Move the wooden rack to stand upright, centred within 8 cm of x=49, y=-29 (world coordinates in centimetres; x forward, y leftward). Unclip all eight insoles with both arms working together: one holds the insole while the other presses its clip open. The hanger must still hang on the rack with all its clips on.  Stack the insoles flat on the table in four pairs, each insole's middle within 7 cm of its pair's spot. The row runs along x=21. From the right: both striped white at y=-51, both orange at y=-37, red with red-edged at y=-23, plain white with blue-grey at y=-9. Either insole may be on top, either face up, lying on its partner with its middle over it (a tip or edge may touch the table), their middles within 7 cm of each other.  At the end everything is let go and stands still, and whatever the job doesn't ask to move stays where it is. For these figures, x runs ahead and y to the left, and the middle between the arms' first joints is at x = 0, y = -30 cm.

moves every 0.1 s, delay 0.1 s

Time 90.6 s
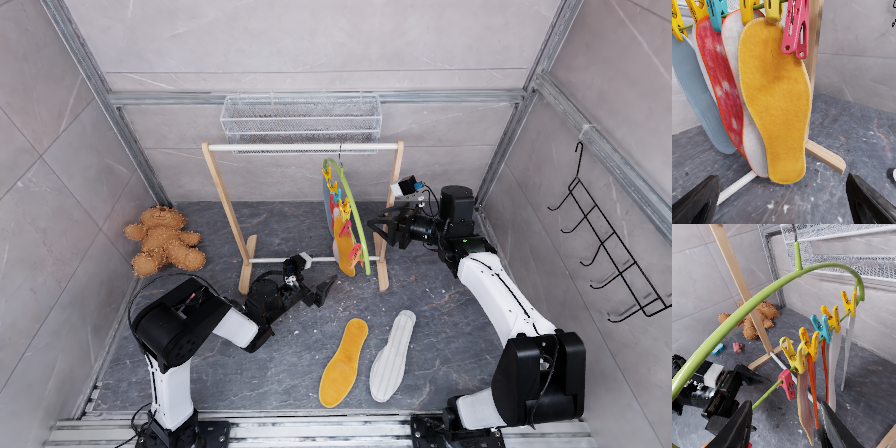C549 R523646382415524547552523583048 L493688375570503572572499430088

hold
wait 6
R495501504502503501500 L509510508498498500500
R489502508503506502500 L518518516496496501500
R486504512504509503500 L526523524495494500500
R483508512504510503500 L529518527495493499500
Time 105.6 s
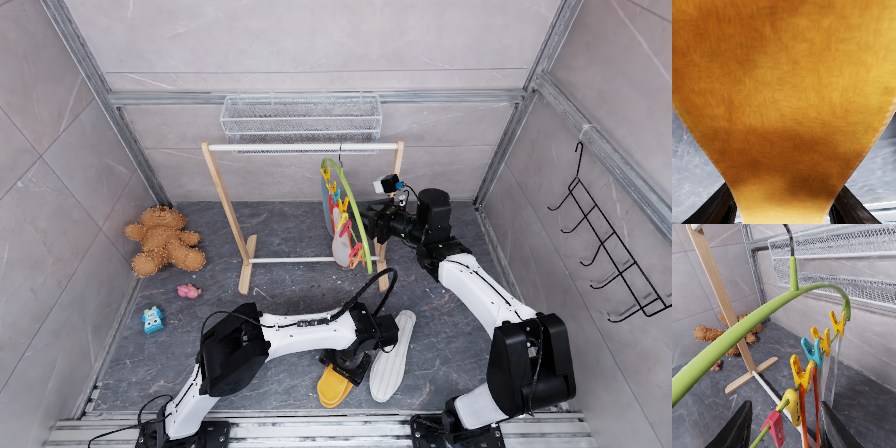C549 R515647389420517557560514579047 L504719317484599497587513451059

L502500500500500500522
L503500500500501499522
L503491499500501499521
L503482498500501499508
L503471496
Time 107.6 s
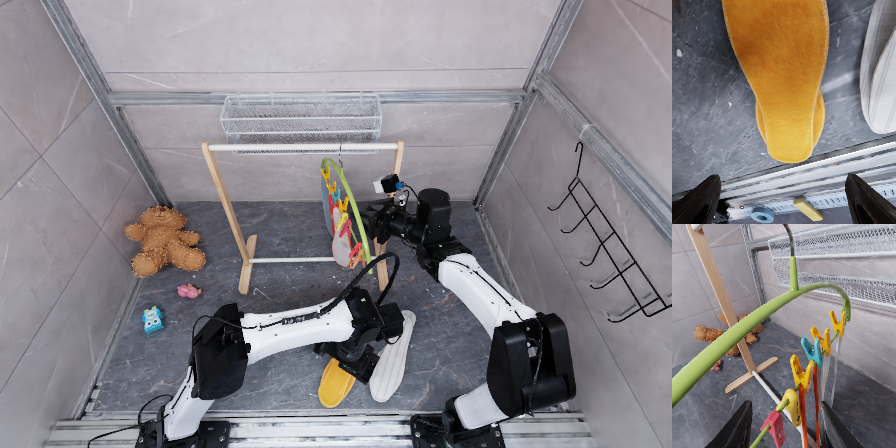C549 R515647389420517558560514579047 L504703316485599497587512452087

L500502501
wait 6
L496501501503500498500
L492500502506501495500
L485499505511502490500
L483494510516502484500
L489492517520503479500
L496493523521503477500
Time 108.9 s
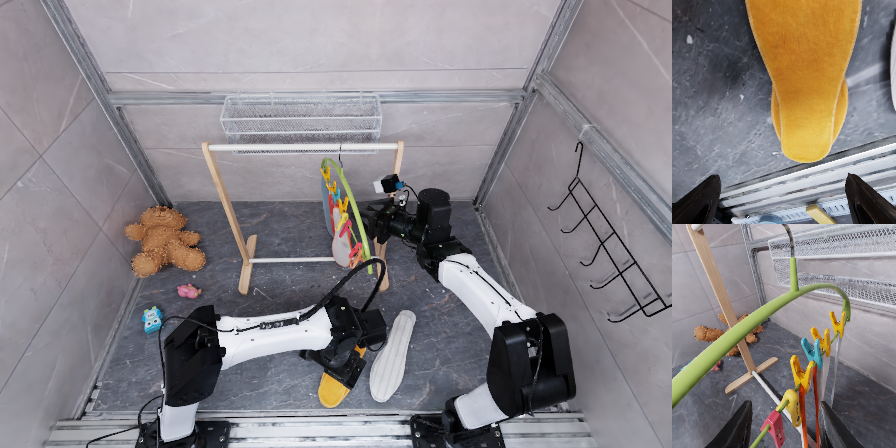C549 R515647389420517558560514579047 L496704315491600503587509451087

L506497530522503476500
L511500534521503476500
L516501541521502475500
L522498545521501474500
L529496550520501473500
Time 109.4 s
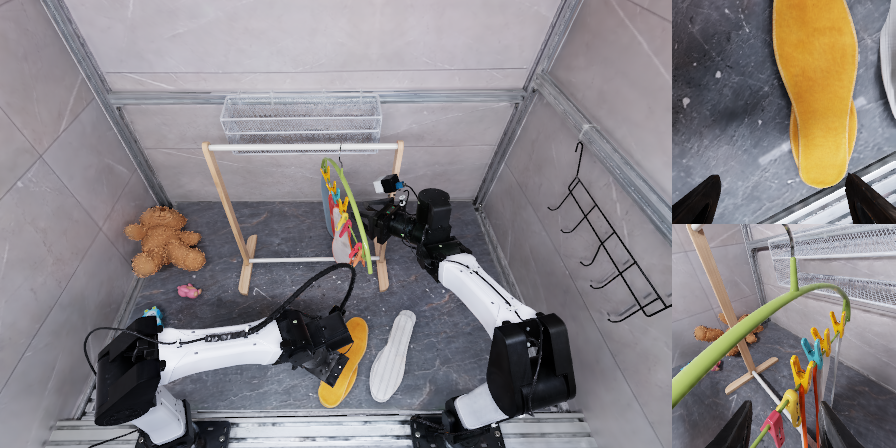C549 R515647389420517558560514579047 L492706321516596522585498448087

L535494553520502472500
L531491542516502478500
L531488541516502479500
L532489542516503479500
L527494540514502481500
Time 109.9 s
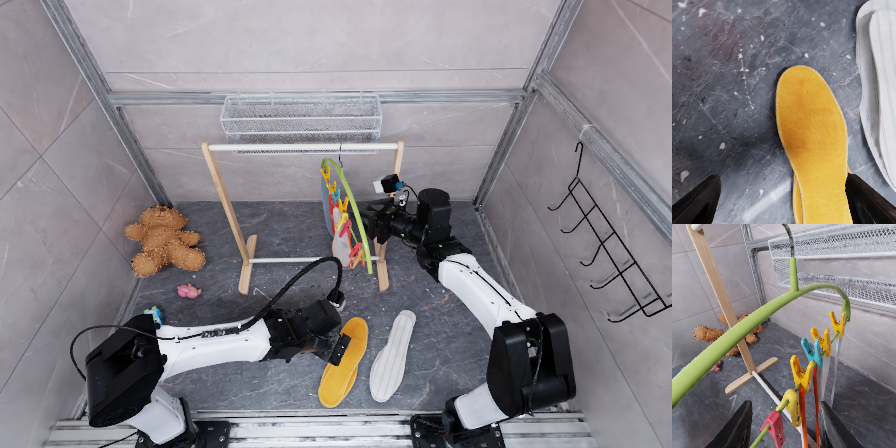C549 R515647389420517558560514579047 L500706336538584538583487446087

L522496544514502482500
L521493545516503482500
L518490539515503483500
L515486541518503483500
L512482543520503482500
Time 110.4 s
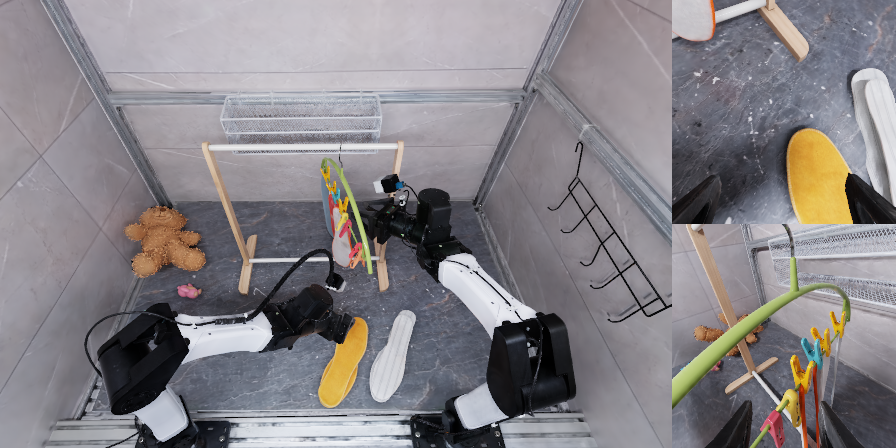C549 R515647389420517558560514579048 L504706351551571549580481443087

L510484535517502485500
L505481537520502485500
L503476538523502484500
L496473541526502484500
L491470542528501484500
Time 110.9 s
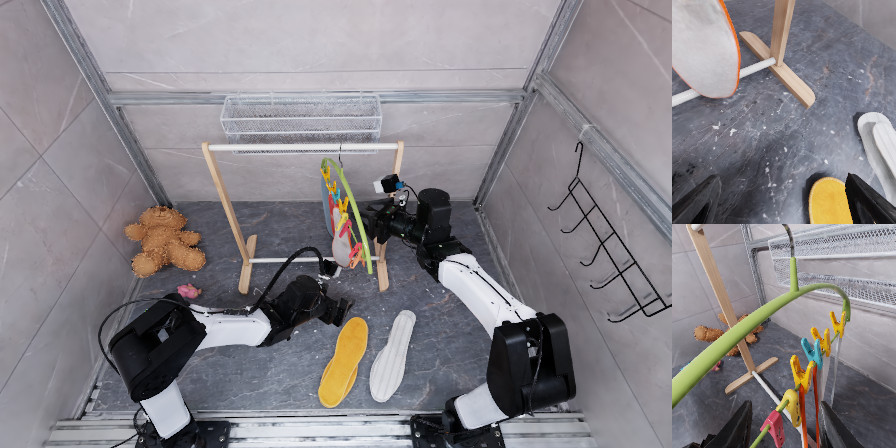C549 R515647389420517558560514579048 L504702364560552560577481439087

L487464537530501485500
L486460533532501485500
L482459527532501487500
L480459523532500488500
L483463515528500490500
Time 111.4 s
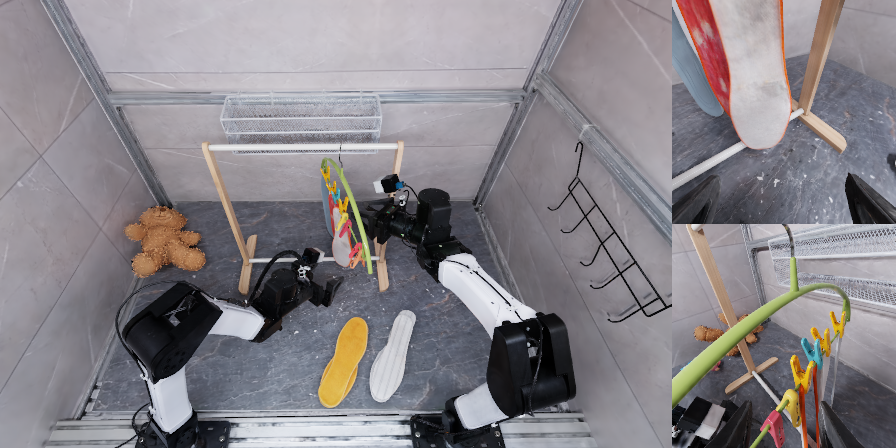C549 R515647389420517558560514579048 L496696378564526572576490436087

L487467509524500492500
L493474502517501494500
L496481499512502495500
L498488499508501496500
L498493499506501497500
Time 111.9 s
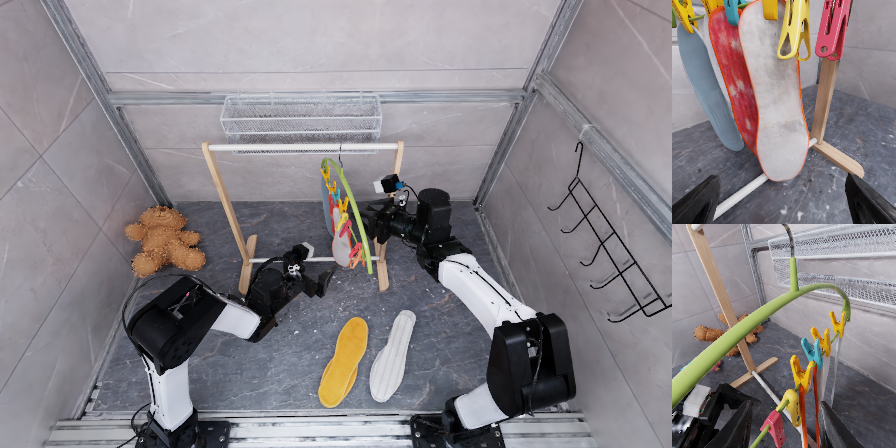C549 R515647389420517558560514579048 L492688382565508576576498435087

L497495499505501498500
L497496499504501498500
L498497499504500498500
L499497499503500498500
L500496499503500498500
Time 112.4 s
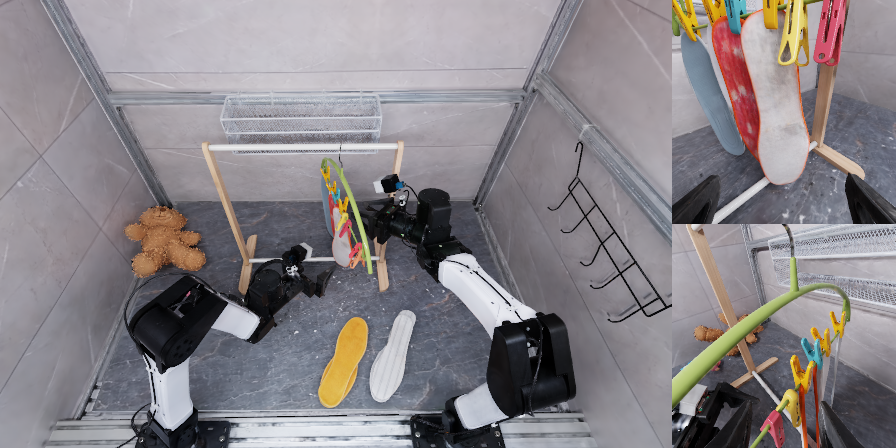C549 R515647389420517558560514579048 L492687382565505576576499435087

L500496499
L500497500
hold
hold
L500502500
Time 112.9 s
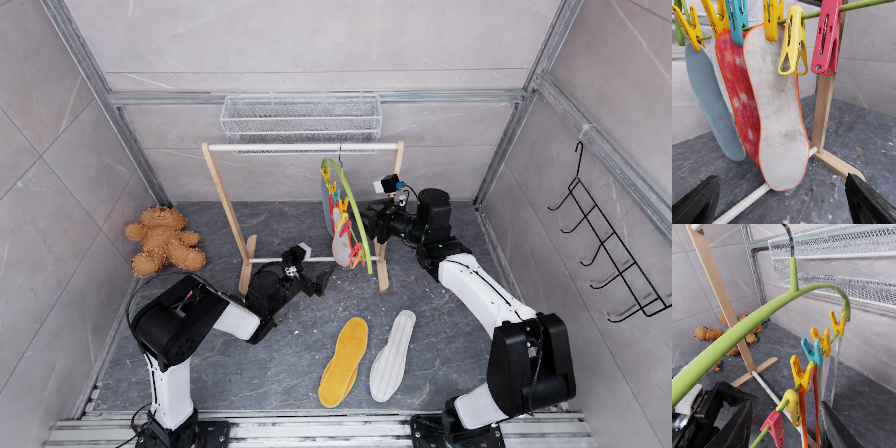C549 R515647389420517558560514579048 L492686382565502576576500435087

L500502500
L500502500
L500502500
L500502500
hold
L500502500
hold
R498501504499503501500 L508501510497501498500
R497503508497507502500 L516500521494502495500
R496504512496511503500 L524498532493502492500
R495506514495512504500 L526494536492502491500
R493508513495512504500 L523494532492502491500
R496508511495509503500 L514496521494501493500
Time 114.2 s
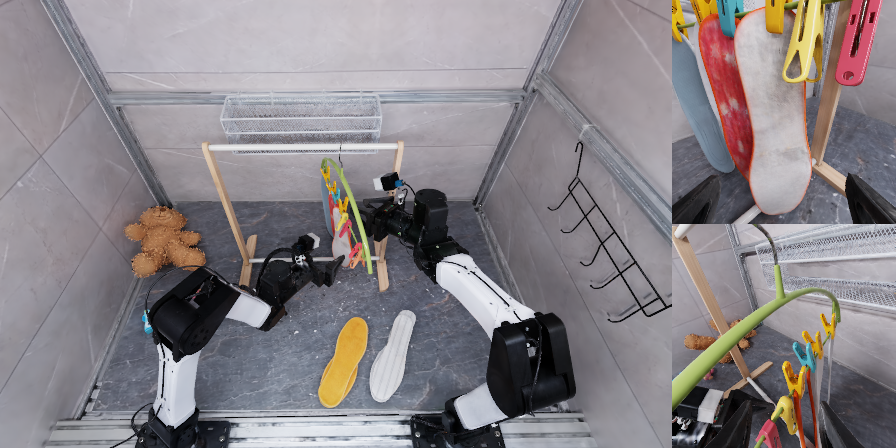C549 R514646391424516564566517574048 L499687390567502574574492433087

R497510511495508502500 L512498517495501495500
R498510510496507502500 L511498516496500496500
R496510509496506501500 L513495517497500497500
R495509508497505501500 L511494515498500497500
R496508506497503501500 L510494513
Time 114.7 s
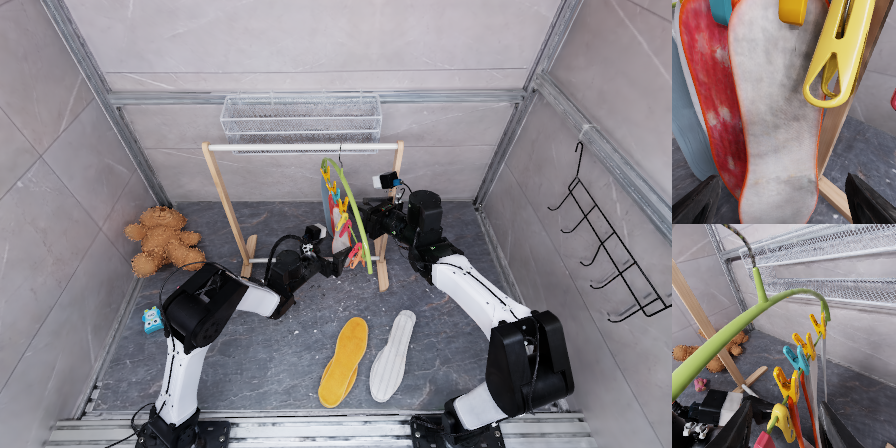C549 R514647394429516569571521567048 L503687396568503574573486433087

R496507506498502501500 L509496511
R496506504 L509496510
R496507504 L509495510
R496507504 L510494510
R496507503 L509493508
